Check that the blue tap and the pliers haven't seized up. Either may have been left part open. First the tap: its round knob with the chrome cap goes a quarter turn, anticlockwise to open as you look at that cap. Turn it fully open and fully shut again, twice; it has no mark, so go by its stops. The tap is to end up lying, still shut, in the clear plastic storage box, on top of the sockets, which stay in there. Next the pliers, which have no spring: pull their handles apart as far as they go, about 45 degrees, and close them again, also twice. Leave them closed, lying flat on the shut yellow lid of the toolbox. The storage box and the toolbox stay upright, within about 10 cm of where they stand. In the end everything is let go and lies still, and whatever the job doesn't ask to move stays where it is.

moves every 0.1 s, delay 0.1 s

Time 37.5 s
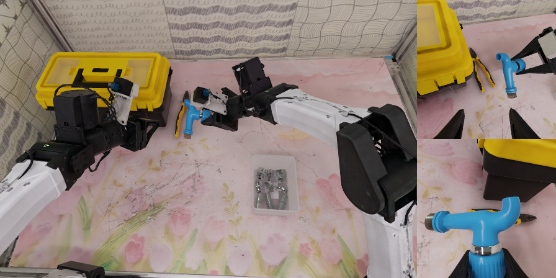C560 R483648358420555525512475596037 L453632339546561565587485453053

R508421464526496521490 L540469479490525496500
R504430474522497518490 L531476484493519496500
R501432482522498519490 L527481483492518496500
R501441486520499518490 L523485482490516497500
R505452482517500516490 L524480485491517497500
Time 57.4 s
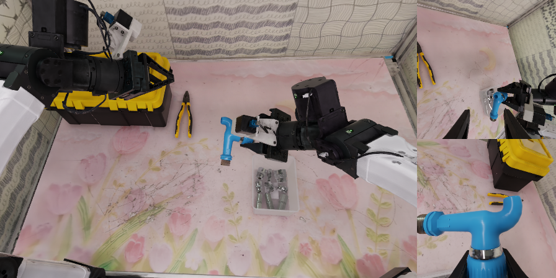C560 R512633327430563534517469593037 L470595341569559541571435473041

R539521474479506478490 L495498503488489496500
R539524473478505478490 L497504500491494498500
R538526473478505479490 L498504500494496500500
R528521479483504484490 L499503501495497500500
R525522480483503485490 L499502501496498500500
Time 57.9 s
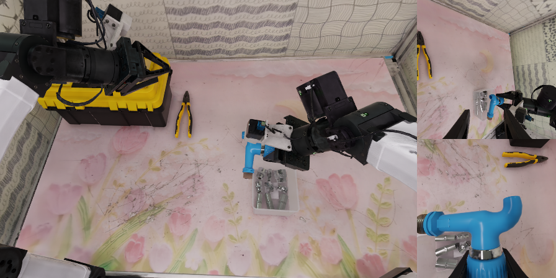C560 R524639320450584523519485597037 L469594342568561542571431485041

R523520482484503486490 L499501501
R521517484485503487490
R516512487488503490490
R514511487488502491490
R513510488489502492490
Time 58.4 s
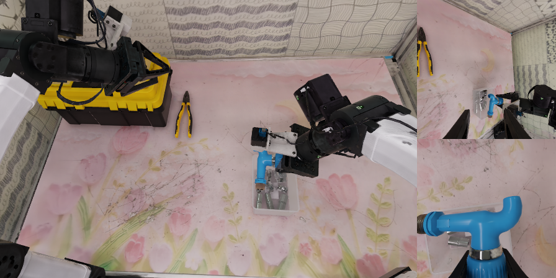C560 R530644316463592513521494598037 L469594342567562541571431488041

R512509489489502492490
R512509488489502493490
R511508488490502493490
R511509488490503494490
R510508489490503494490
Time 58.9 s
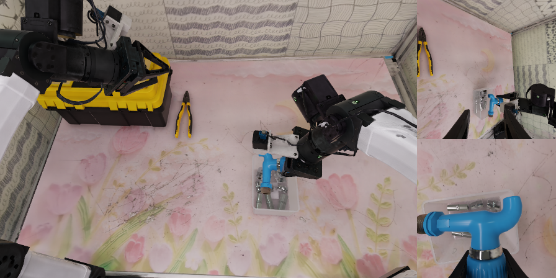C560 R534647314470595508522499598037 L469594342567562541571431488041

R508507490491503495490
R505505492492502497490
R504503492493502498490
R503503493494502499490
R503503493494502499490
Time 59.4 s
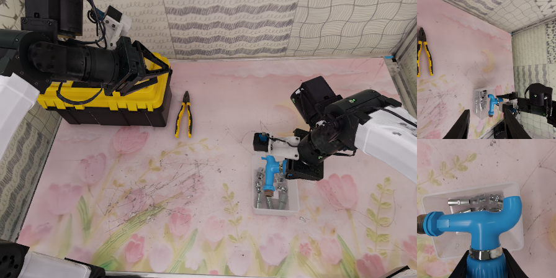C560 R535648313473596505523501597037 L469594342567562541571431488041

R503503493494502499490
R502502494495501499490
R500501495496501500490
R499500497
R499500498
